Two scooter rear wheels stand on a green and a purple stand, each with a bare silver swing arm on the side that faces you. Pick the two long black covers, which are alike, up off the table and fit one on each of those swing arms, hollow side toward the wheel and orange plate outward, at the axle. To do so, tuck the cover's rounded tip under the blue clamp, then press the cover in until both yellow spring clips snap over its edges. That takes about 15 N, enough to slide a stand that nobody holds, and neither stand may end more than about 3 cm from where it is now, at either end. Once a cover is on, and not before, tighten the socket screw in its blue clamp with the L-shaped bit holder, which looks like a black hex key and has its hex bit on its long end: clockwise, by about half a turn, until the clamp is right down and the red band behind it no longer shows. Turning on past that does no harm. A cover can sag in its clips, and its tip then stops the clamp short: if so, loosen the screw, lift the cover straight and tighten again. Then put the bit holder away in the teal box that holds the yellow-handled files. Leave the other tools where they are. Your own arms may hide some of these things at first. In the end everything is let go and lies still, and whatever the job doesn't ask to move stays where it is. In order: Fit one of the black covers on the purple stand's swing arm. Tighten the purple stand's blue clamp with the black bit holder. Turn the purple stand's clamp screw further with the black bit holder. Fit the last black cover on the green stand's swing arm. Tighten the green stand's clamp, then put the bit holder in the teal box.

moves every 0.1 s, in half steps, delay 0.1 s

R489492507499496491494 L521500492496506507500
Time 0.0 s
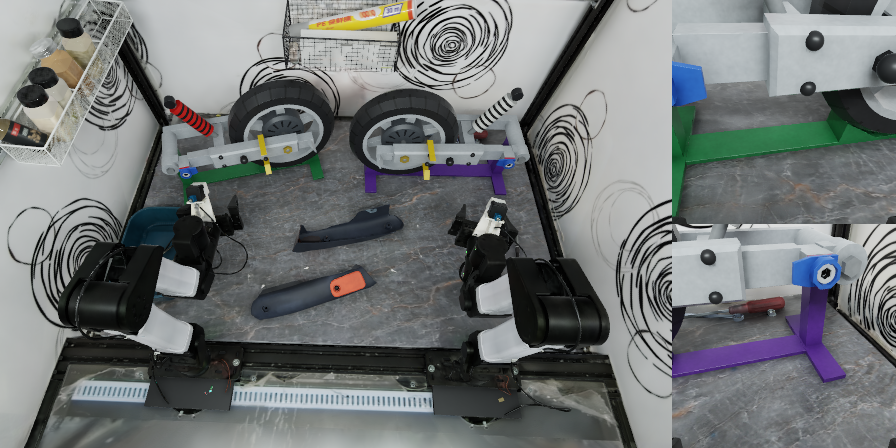C561 R590691370531515594595500468089 L426693383500522598600495502088

R479486514497490482494 L542500486492510512500
R465474524494486473500 L566498477487516521500
R460462533496482465500 L576498472485518529500
R465460531497486470500 L556506476483514526500
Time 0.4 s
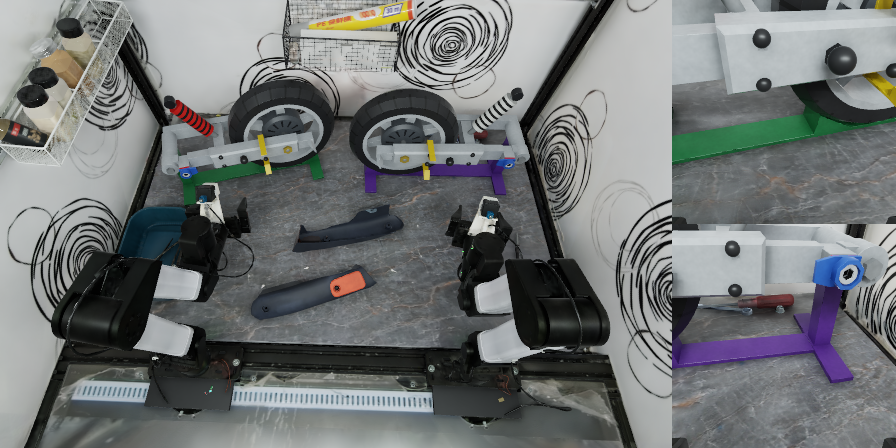C561 R586691371528515595596492473083 L435692380506525597600499494088

R466468529496486467500 L554508477482512530500
R463470530493484464500 L557508474479512531500
R468470528494486467500 L554504477482512530500
R463464530495484465500 L555500473484512531500
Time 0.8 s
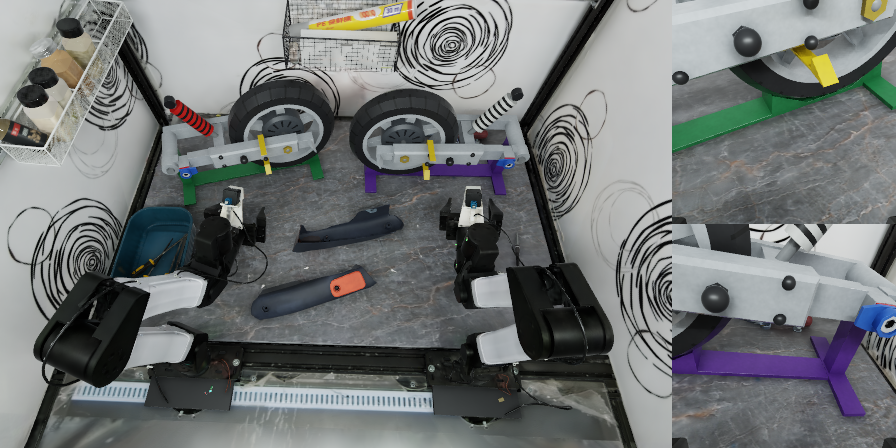C561 R580686376522514597595476482083 L447692376513533594598511482088

R459464531495482463500 L553502471481512534500
R462468528496484467500 L545502472484510531500
R459464529494482467500 L548496469483512532500
R457462530495482463500 L549496465485512535500
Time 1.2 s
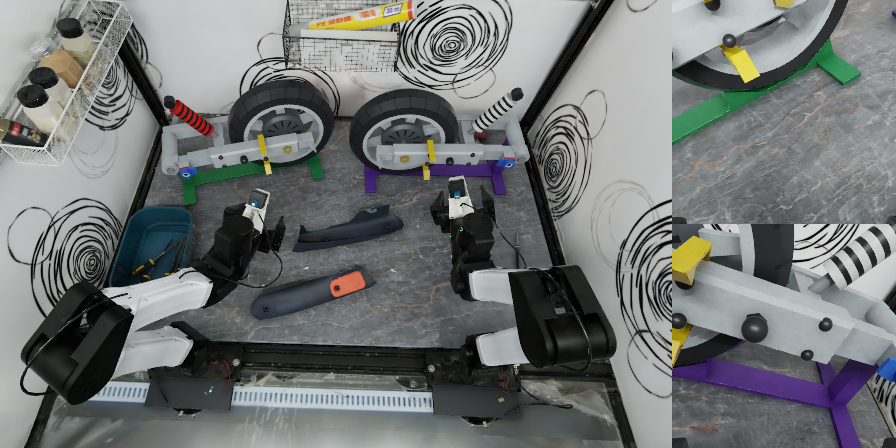C561 R575683380516514598591460491083 L457691371517542589593522472088

R462462526495484469500 L541496469486510529500
R460464527496482465500 L543494465486512531500
R457464528493480462500 L544494462485514535500
R462466526495482469500 L536492467488510530500
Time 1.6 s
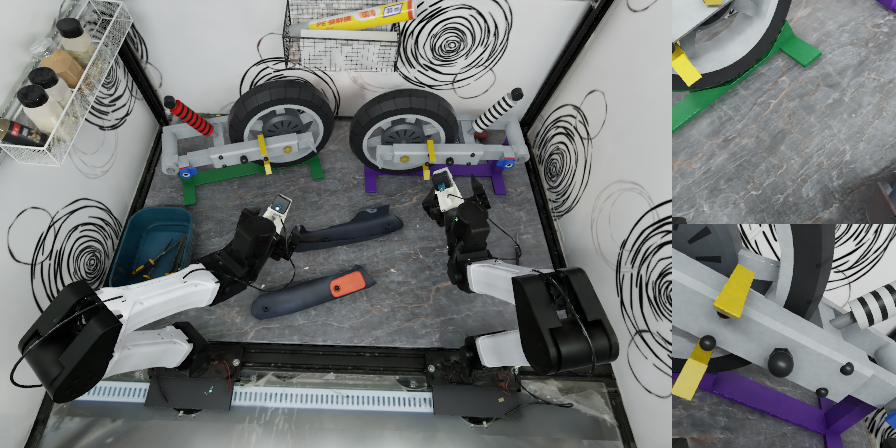C561 R569679384510515598584445500083 L467691365519550584586532461088

R457460528496482467500 L541492463488514532500
R455460528495480463500 L541502458484514537500
R461464523497482470500 L529504467485510533500
R462462528496482465500 L538500462485512535500
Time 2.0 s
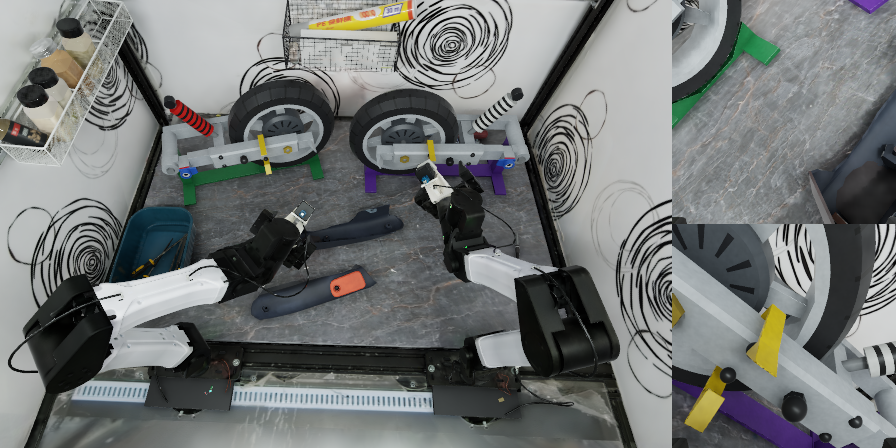C561 R563674388504517598573432509083 L477689359521558579577540450088

R461464531495480463500 L536500455483512539500
R464468526495482469500 L526500464488508532500
R462468532495482465500 L531500457483510532500
R462478534492480460500 L527502454482510536500
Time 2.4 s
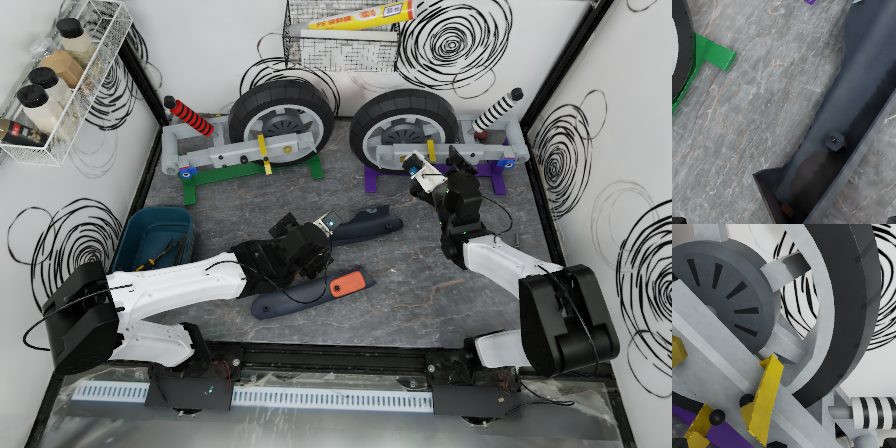C561 R559669392498518598561422515083 L485688353520566572565546440088

R467482529493484468500 L522500465486506529500
R467478531492482466500 L527502454483508532500
R464476535491480462500 L525508449481506538500
R469480530493482468500 L519506462486504531500
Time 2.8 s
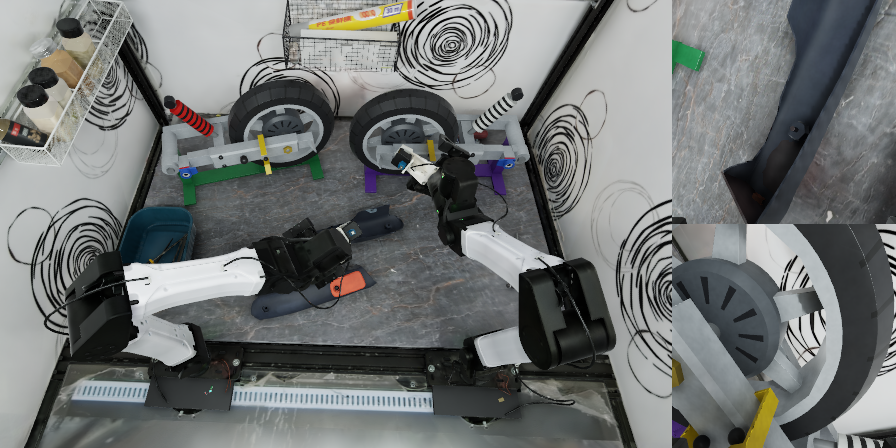C561 R554665397494522597545413522083 L493687346516574565553549431088

R469476532494480467500 L521514454485504535500
R466480533491478462500 L517522449481504540500
R471482531493482468500 L514516463485502533500
R471478531494482467500 L514526456485504533500
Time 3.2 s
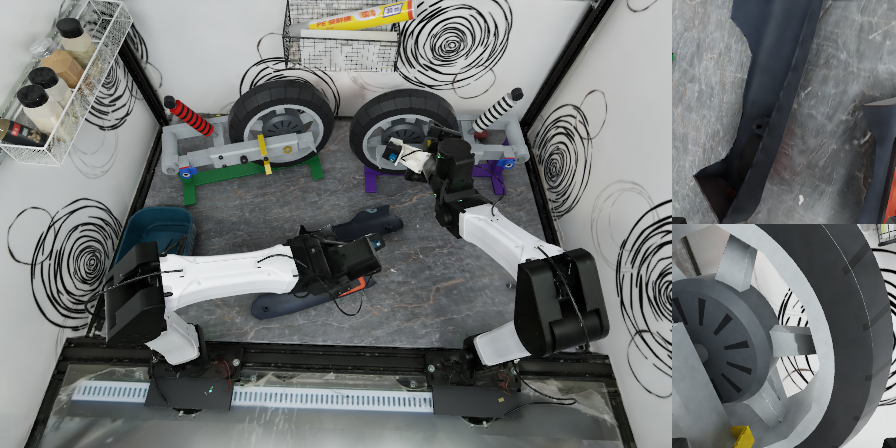C561 R550661403490526596528408528083 L501689340508580559542551425088

R471484526494482467500 L505528458485502535500
R470484528493482468500 L513528458485502535500
R472482527495482469500 L515528461486502531500
R475484526495484471500 L502524467487500527500
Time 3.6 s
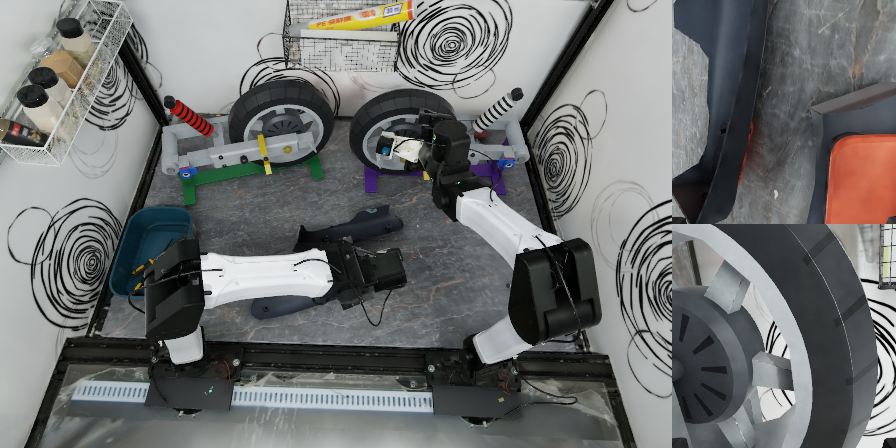C561 R547658407487529595511406531083 L507693334500584554532551420088

R476486524494484473500 L494518473490498524500
R477488520495486475500 L495514477491498520500
R481492513495488482500 L491512482493498517500
R484494512496490486500 L487508487496498513500
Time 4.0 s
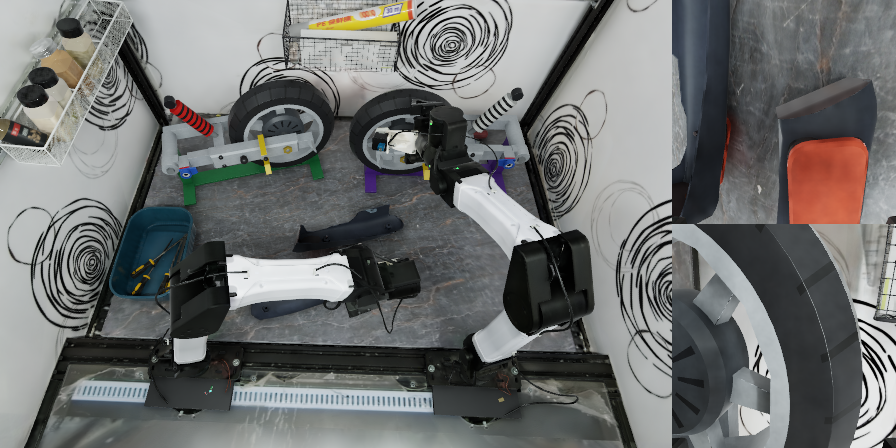C561 R545656411485533593497406533083 L509695331494586550527550418088

R484492512498490487500 L484504491496498511500
R482488515498490487500 L485502493497498510500
R481486515498490487500 L487502494497498510500
R483486513499492489500 L489502494499498508500
